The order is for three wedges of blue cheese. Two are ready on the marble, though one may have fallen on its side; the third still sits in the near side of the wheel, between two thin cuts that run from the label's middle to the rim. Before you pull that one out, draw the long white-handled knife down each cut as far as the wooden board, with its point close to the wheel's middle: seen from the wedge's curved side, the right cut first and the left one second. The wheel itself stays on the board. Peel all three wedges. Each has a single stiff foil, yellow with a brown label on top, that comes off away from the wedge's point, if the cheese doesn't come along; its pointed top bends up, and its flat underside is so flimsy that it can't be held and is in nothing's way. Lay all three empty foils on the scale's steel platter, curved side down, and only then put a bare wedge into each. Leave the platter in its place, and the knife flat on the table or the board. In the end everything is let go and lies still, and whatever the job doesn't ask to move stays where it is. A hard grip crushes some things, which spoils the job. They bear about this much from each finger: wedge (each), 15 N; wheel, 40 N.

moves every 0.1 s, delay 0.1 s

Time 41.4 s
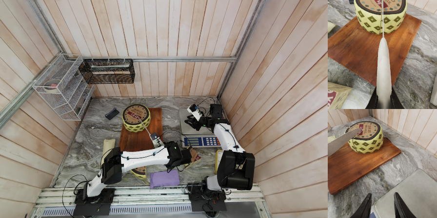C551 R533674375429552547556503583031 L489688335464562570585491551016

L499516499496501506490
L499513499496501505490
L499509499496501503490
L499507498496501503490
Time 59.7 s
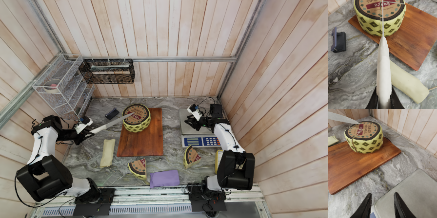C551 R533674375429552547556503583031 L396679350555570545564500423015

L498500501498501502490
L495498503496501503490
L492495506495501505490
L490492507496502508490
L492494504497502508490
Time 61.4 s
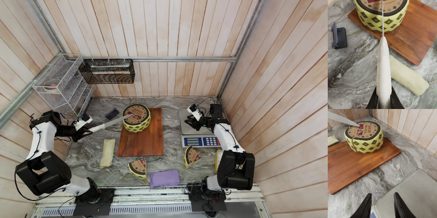C551 R533674375429552547556503583031 L393677352552576540562499422015

L500504500
L500509500
L500509500
L501512499
L501513499
L501514498
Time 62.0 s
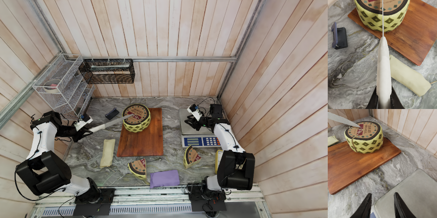C551 R533674375429552547556503583031 L393679352551576540562499422015

L501514498
L501513499500499500490
L501513499
L501510499
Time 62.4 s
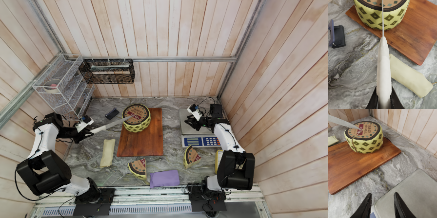C551 R533674375429552547556503583031 L393682352551576540562499422015

L501507498
L501505498
L501504498
L501504497
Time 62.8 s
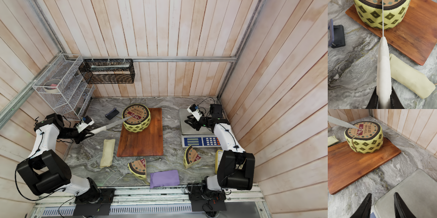C551 R533674375429552547556503583031 L393683352551576540562500421015

L501504497
L501503497
L501500498
L501499498
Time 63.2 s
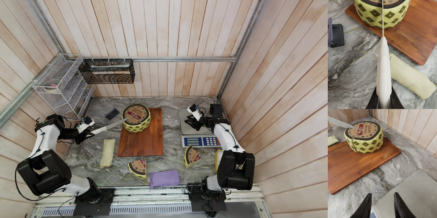C551 R533674375429552547556503583031 L393684352551576540562499422015

L501498498
L501499499
hold
hold
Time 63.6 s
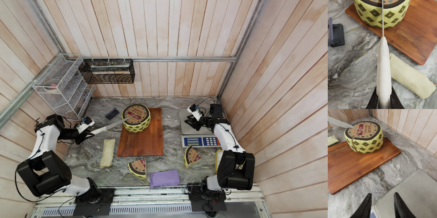C551 R533674375429552547556503583031 L393684352551576540562500422015

hold
L500505500501500498490
L499510500503500497490
L499514501504500496490
L499515501505501496490
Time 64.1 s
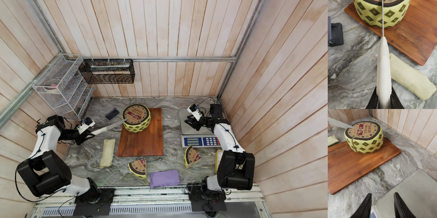C551 R533674375429552547556503583031 L394686351551575541563499422015

L499514501506501496490
L498515502506502496490
L498518502505502498490
L497521503504502499490
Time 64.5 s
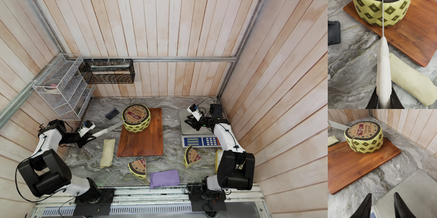C551 R533674375429552547556503583031 L394691351554572543564499423016

L498525504503502499490
L497528504502502499490
L497528503
L497527502
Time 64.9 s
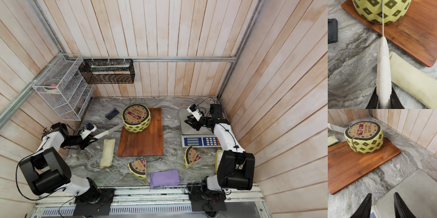C551 R533674375429552547556503583031 L394698351555571544564499423016

L497524502
L497522502
L497516502
L498514501
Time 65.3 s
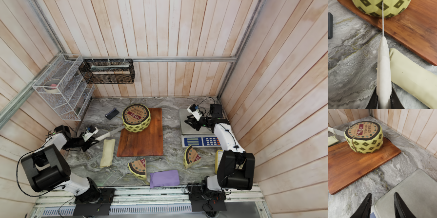C551 R533674375429552547556503583031 L394704351555571544563499423016

L498513501
L498514501
L498514500
L498515500
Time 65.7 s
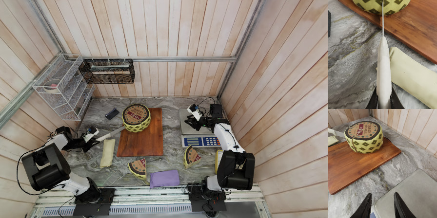C551 R533674375429552547556503583031 L394706351555571545563500423016

L498516499499501499490
L498515499
L498513498
L497511498
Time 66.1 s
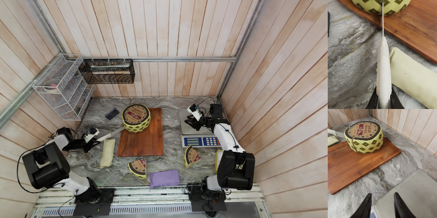C551 R533674375429552547556503583031 L394708352556569545563500422016

L497511497
L497511497
L497511497
L497510497
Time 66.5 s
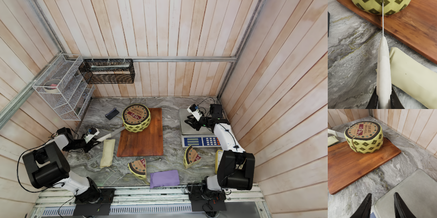C551 R533674375429552547556503583031 L394708352557569545563500422016

L498508497498500502490
L498506497498500503490
L498505497498500503490
L498504497498500502490
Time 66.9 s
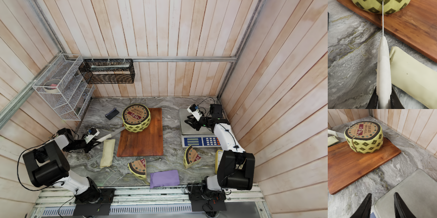C551 R533674375429552547556503583031 L394710352557568546563500422016

L498503497498500502490
L499503497
L499503497
L499503497
L499502497
L499502498
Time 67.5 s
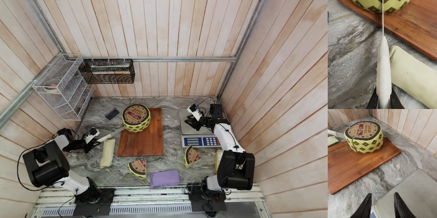C551 R533674375429552547556503583031 L394710352557569545563500422016

L500501498
hold
hold
hold
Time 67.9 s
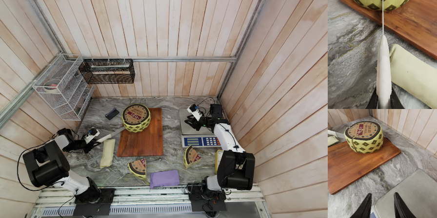C551 R533674375429552547556503583031 L394710351556570545563500422016

hold
hold
hold
L501498500
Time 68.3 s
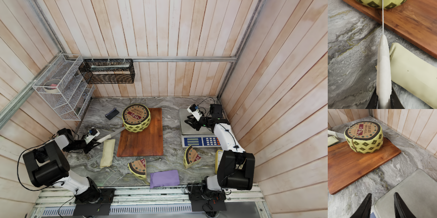C551 R533674375429552547556503583031 L393711351555571544563500422016

L502498500
L502498501
L503494501499500500490
L503490501498500502490
L502486502496500503490
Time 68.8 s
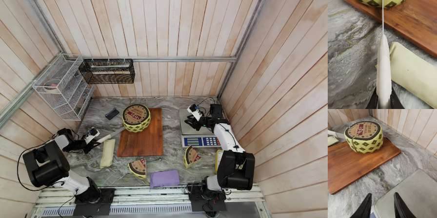C551 R533674375429552547556503583031 L393711351555571544563500422016

L502484503496500505490
L502487503497500503490
L502492502
L502495502
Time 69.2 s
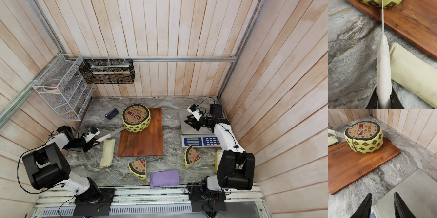C551 R533674375429552547556503583031 L393708351552575541563499422016

L502495502
L502495503
L502495503
L502495503
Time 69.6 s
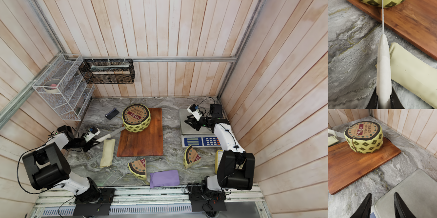C551 R533674375429552547556503583031 L393708351551576541563499423016

L502496503
L501497502
L501498502
L501498502
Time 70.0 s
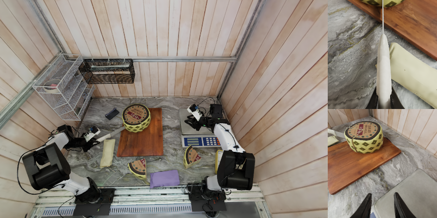C551 R533674375429552547556503583031 L393707351551576540563498423016

L501498502
L501498502
L501498502
L501498502
L501498502
L501498502
L500498502
L500498502
L500494502
L500490502500500501490
L501487500
L502487498
L504490493
L506493491
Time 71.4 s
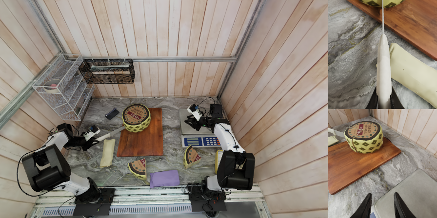C551 R533674375429552547556503583031 L393705350549578539563500422015

L507495489501504497490
L509498487500508496490
L507500491500515496490
L506500494500522496490
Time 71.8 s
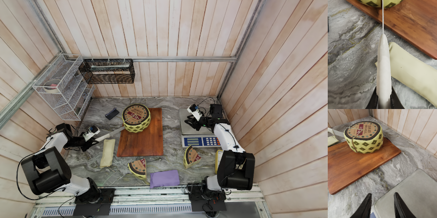C551 R533674375429552547556503583030 L393703349547579539562502421015

L505501498499526495490
L506502497499527495490
L508501492499522494490
L511502488498523494490
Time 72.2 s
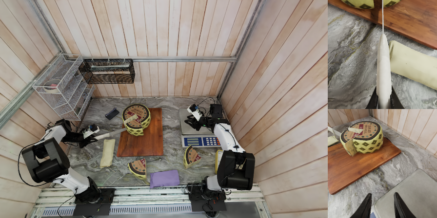C551 R533674375429552547556503583030 L391703353553580530545504411015

L512502487496524493490
L511502489496520493490
L511502488496514494490
L512501484496509494490
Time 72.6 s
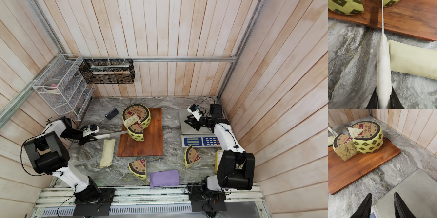C551 R533674375429552547556503583030 L390703355558579521529504404015

L511501484496507495490
L510502486496505495490
L509502488496504495490
L509502489496503495490
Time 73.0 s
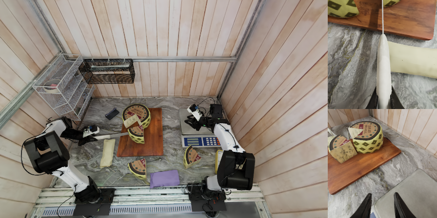C551 R533674375429552547556503583030 L391703353559579518525504403015

L507502490496502496490
L506501493497501497490
L504501496498500498490
L502501498
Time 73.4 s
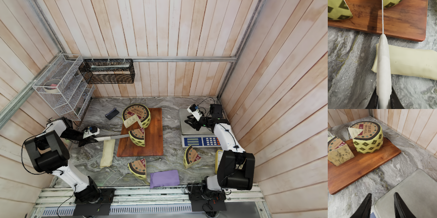C551 R533674375429552547556503583030 L393703351562577514522500402015

hold
hold
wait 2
L502490505502498494490
L504480508503496489490
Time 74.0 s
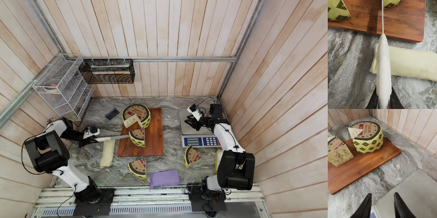C551 R533674375429552547556503583030 L393703350562577513522499402015

L508465508504494485490
L509451509506493484490
L510444508507493485490
L509440508509491486490
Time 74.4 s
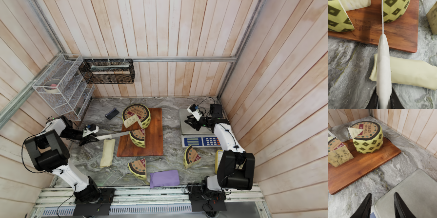C551 R533674375429552547556503583030 L397697351571569514523495403015

L500446506511486490490
L491453505513480494490
L479465503515473498490
L472477502514468501490
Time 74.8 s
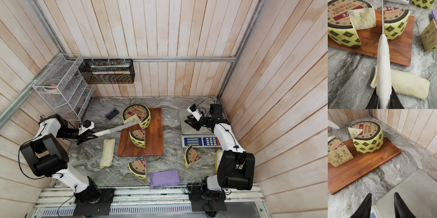C551 R533674375429552547556503583030 L400685349576560524532498405015

L466484504515465503490
L461485509517464505490
L458485511518465507490
L456484512519466508490
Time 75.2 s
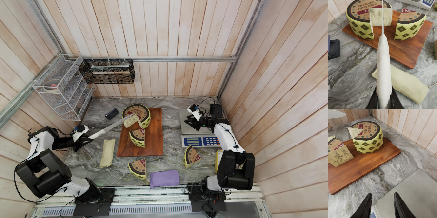C551 R533674375429552547556503583030 L395683344564559549559503419015

L456489513518470510490
L457494512518474512490
L458504513516481516490
L458511512515486520490
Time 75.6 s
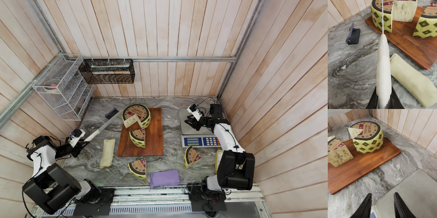C551 R533674375429552547556503583030 L388687342546557568577512437015

L457517512513490524490
L456521510512491527490
L454521510512492530490
L453521510512493532490
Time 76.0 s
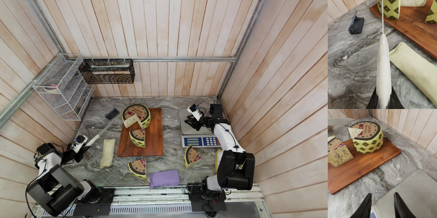C551 R533674375429552547556503583030 L385699340537560571579520442015

L452518511512493533490
L452521509510493533490
L457515510508493528490
L457505514509493525490
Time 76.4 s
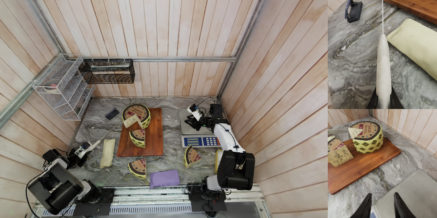C551 R533674375429552547556503583030 L381712338526563573575534444015

L459496517509493522490
L463494517509493519490
L466494516508493517490
L468495515508493515490
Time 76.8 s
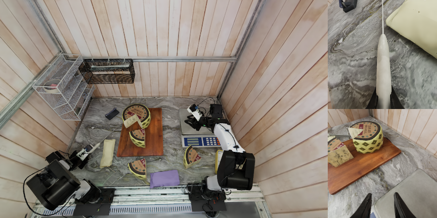C551 R533674375429552547556503583030 L378718337519566573573541444015

L470491515507494514490
L472491512506493512490
L473490510505492511490
L473490509504492510490
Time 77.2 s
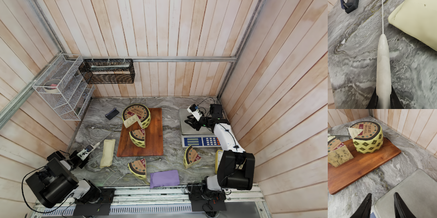C551 R533674375429552547556503583030 L377718339517564575570545445015

L475490508504492509514
L477490507504492509500
L480489505504493509515
L484487506505494509500
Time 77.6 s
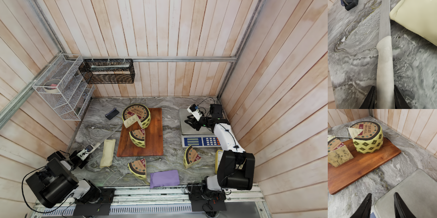C551 R533674375429552547556503583030 L376719338515565574571545446028

L485484507506495509518
L486485507506495508517
L485486507506495507509
L485487508505495506500
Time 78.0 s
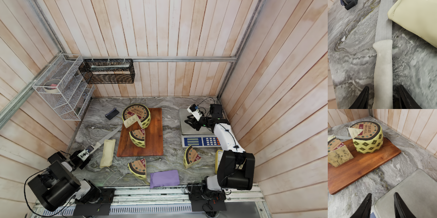C551 R533674375429552547556503583030 L377719338513565575570547446047

L484487509505496506500
L483486509506496506500
L483486509506496507500
L483486509506496507500
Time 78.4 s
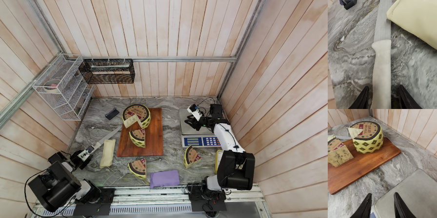C551 R533674375429552547556503583030 L377719337513566574570547447047

L483486509506496507500
L485488508505497506500
L489491507504498505500
L492493505503499503500
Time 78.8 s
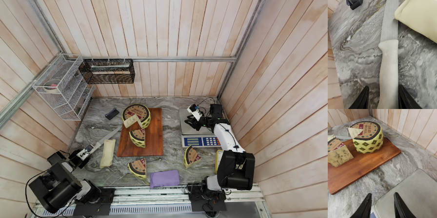C551 R533674375429552547556503583030 L375717339509564576570550450047

L494495504502499503500
L496496503
L497497502
L499498501
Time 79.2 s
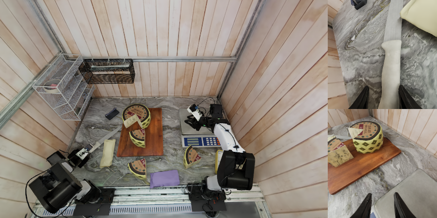C551 R533674375429552547556503583030 L373716340507563578570553451047

hold
hold
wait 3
L503492498
L505483497
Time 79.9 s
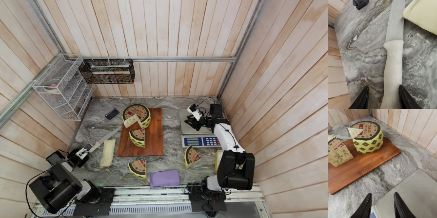C551 R533674375429552547556503583030 L373715340506562578569554452047

L507472495
L510469492
L515462485497500495500
L519456480495501494500
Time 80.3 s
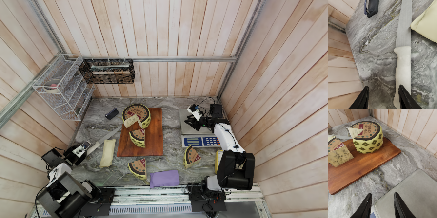C551 R533674375429552547556503583030 L372703340503559580566559454047

L519460480495501493500
L520470481494502492500
L529490491490503487496
L537498501487503484500
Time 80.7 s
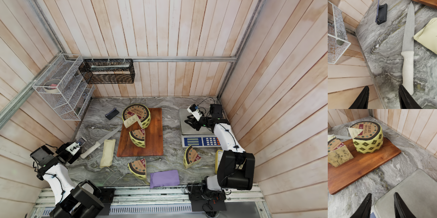C551 R533674375429552547556503583030 L374687337501560580567559455046

L551497516481503479488
L557493525476500476490
L559493528472496478489
L557499527469491481494
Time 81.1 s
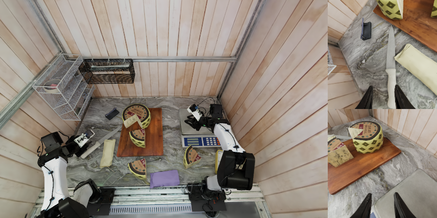C551 R533674375429552547556503583030 L393681344521569569568541439033

L557505523468488487500
L556506522470486493500
L555507523471486497500
L555509524471486500500
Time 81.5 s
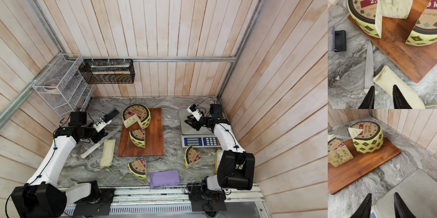C551 R533674375429552547556503583030 L416681354531583546571512431029

L555511523473487503500
L556512520474488505500
L557513515477489507500
L558515512479490510500
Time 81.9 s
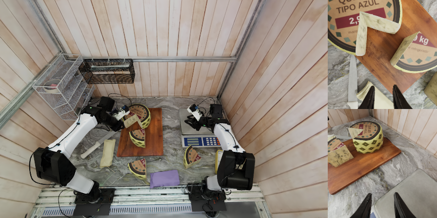C551 R533674375429552547556503583030 L438681364527592527575497434029

L559518507481491513500
L559520505483492516500
L545520500485493516500
L531519497487493516500
